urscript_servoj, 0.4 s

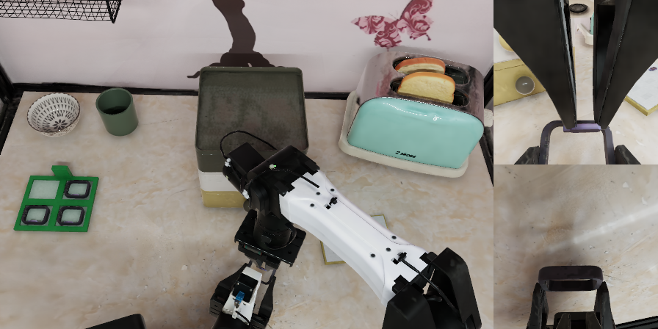R joints 39 120 107 -81 -9 63, 284 -42 112, -15 7 -99, -42 -91 0, 13. L joints -65 117 31 74 -39 -7, 271 -31 73, 89 -42 -16, -43 -90 -2, 49. Camera 5 0 867, 54 -1 -84, 1 -100 2
servoj([0.6778, 2.0914, 1.8613, -1.4179, -0.1498, 1.1028]) # right
rq_move(220) # right
servoj([-1.1329, 2.0427, 0.5460, 1.2854, -0.6880, -0.1291]) # left
rq_move(122) # left

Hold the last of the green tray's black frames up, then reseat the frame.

servoj([0.6781, 2.0949, 1.8584, -1.4035, -0.1528, 1.1031]) # right
rq_move(255) # right
servoj([-1.1446, 2.0373, 0.5596, 1.2919, -0.7194, -0.1262]) # left
rq_move(163) # left
